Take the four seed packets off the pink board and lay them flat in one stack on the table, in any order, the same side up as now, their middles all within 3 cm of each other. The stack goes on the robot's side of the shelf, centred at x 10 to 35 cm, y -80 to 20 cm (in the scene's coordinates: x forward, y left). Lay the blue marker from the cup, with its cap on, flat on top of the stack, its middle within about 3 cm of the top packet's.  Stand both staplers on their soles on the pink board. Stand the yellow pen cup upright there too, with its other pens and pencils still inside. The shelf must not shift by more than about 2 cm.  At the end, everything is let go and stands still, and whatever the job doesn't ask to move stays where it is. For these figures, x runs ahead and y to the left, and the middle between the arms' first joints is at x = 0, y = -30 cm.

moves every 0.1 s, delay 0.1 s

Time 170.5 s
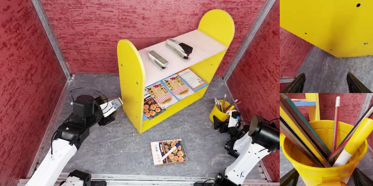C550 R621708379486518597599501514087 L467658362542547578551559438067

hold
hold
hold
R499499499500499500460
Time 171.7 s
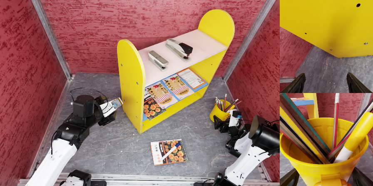C550 R622703379487521597599503513086 L467658362542547578551559438067

R501458502503499498490
R502476503
R502489504
R502488504504499498490
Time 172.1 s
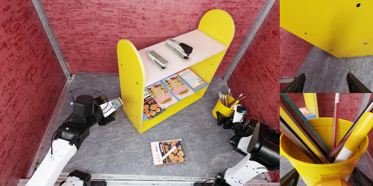C550 R621697378487523596599506512086 L467658362542547578551559438067

R503482506506499496490
R503479506507499495490
R503480506507499495490
R502482505507499495490
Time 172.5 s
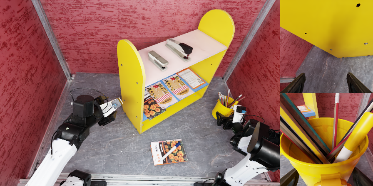C550 R622697379487523596599505512086 L467658362542547578551559438067

R501485503506499496490
R500488502505499497490
R499491501503499498490
R499494501
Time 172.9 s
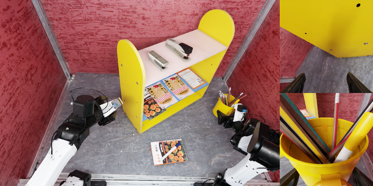C550 R622693380486519597599502513086 L467658362542547578551559438067

R500498500
hold
R500503500
R500503500
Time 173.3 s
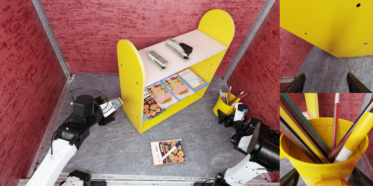C550 R622692380486518597599501514086 L467658362542547578551559438067

R500503500
R500503499
R500503500
R500503499
R501503499
R501503499
R496479499
R491455499
R489432498
R487424500
R487437499495500504490
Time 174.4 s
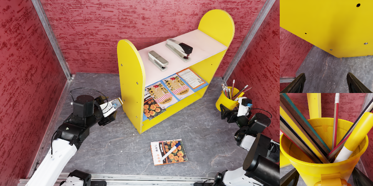C550 R619669380485511598599494515086 L467658362542547578551559438067

R488451497490501507490
R489457497488502509490
R488453496489502508490
R487448496491502507490
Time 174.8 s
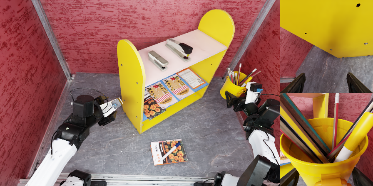C550 R615647380484512598598495517086 L467658362542547578551559438067

R487445496492502507490
R487444495492502507490
R488444495492503507490
R486447499492503506490
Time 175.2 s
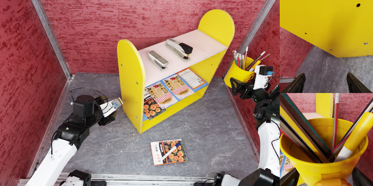C550 R611622379483512598598496517086 L467658362542547578551559438067

R485454505492502506490
R482467515491502507490
R480475521490502507490
R478486527490503506490
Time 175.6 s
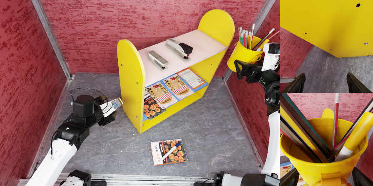C550 R603602381481511597598497520086 L467658362542547578551559438067

R478491529491503505490
R482496528492504504490
R482498530493504503490
R481498532495505502490
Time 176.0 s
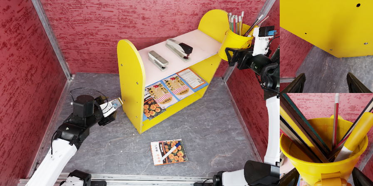C550 R593596390478515596598499522086 L467658362542547578551559438067

R478498534496504501490
R485500526497504501490
R486500527497504501490
R484499529498504501490
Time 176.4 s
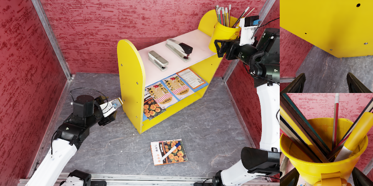C550 R586595399478518596597499523086 L467658362542547578551559438067

R477495534499503501490
R479505537498502501490
R486515536497503502490
R495520529497504502490
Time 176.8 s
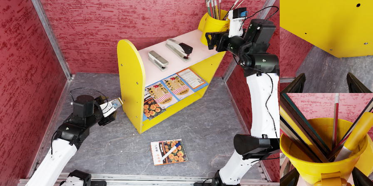C550 R578593409476517596597498525086 L467658362542547578551559438067

R499521523497505502490
R499517518500504502490
R498515516501503501490
R499511514502502501490
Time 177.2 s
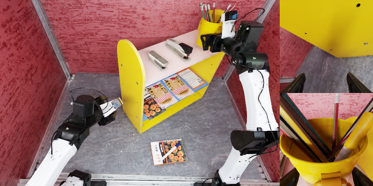C550 R577602415478523595597500522086 L467658362542547578551559438067

R499502507504502502490
R499496505506502502490
R499498503505502502490
R499497499505502501490
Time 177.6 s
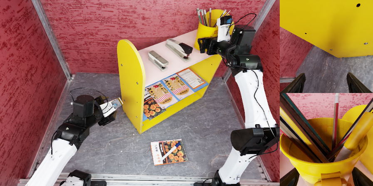C550 R577605418478522595597500522086 L467658362542547578551559438067

R499499498503502501490
R499501499503502501490
hold
hold
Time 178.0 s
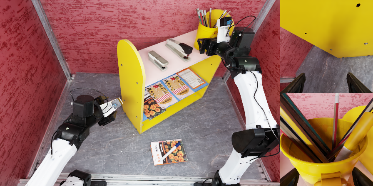C550 R577606418478519596598499522086 L467658362542547578551559438067

hold
hold
hold
hold
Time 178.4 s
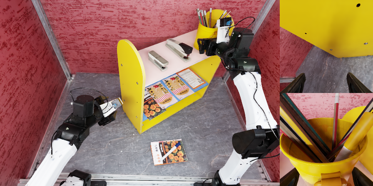C550 R577606418480519596598499521086 L467658362542547578551559438067

hold
hold
hold
R500500499499500500514
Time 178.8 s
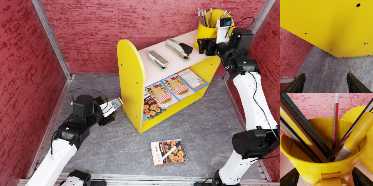C550 R577606418480519596598500520086 L467658362542547578551559438067

hold
hold
hold
R500502500
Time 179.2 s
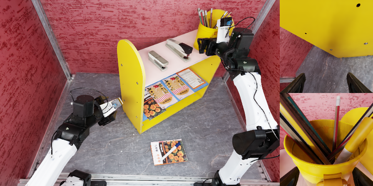C550 R577605417480518596598500520088 L467658362542547578551559438067

R500503500
R502504490
R504506480
R507505466
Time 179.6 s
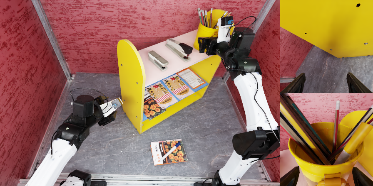C550 R577604415480517596598500520088 L467658362542547578551559438067

R510502459
R511502460
R508507476
R509513484496500500500
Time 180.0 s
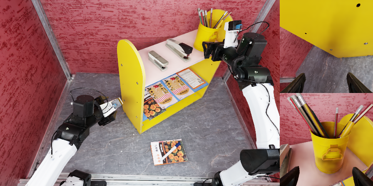C550 R578598400480513597598499520088 L467658362542547578551559438067

R508520489494500500500
R509523489493500500500
R508517488494500499500
R507513488495500499500
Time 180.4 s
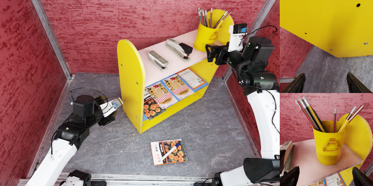C550 R580599395480514597598500520088 L467658362542547578551559438067

R506515491495499499500
R506518494494500500500
R506520496494500500500
R506520497494500499500
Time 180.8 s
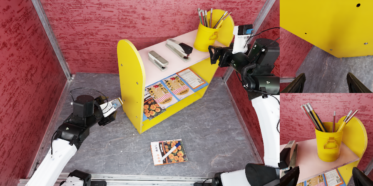C550 R580598391480513597598500521088 L467658362542547578551559438067

R506519496494500499500
R506518498494500499500
R505518501494500499500
R505519504494500499500
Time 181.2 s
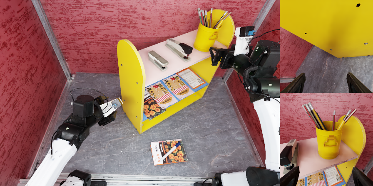C550 R581597389480513597598500521088 L467658362542547578551559438067

R505520505494500499500
R504519505494500499500
R504519505494500499500
R503517505495500499500
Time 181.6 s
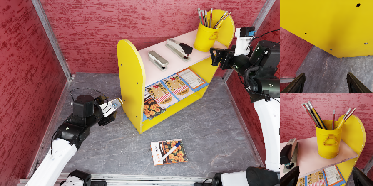C550 R581599389480515597598500521088 L467658362542547578551559438067

R502513504496500499500
R501509504
R500504503
R500502503
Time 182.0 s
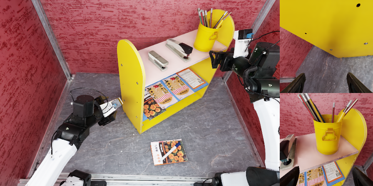C550 R582602389480518596598500521088 L467658362542547578551559438067

R500502503
R500501502
hold
hold
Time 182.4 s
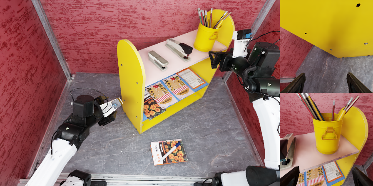C550 R582603390480519596598500521088 L467658362542547578551559438067

hold
hold
hold
hold
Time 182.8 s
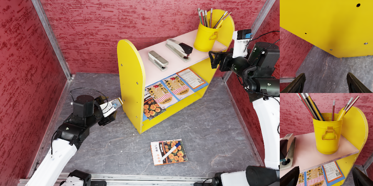C550 R582603390480519596598500521088 L467658362542547578551559438067

hold
hold
hold
hold
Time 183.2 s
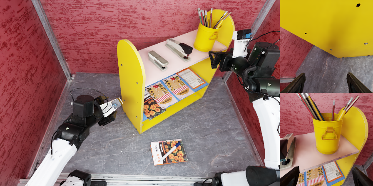C550 R582603390480519596598500521088 L467658362542547578551559438067

hold
hold
hold
hold
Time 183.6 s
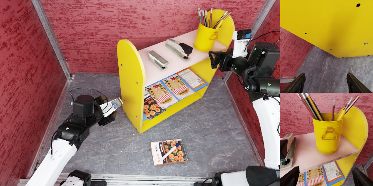C550 R582603390480519596598500521088 L467658362542547578551559438067

done
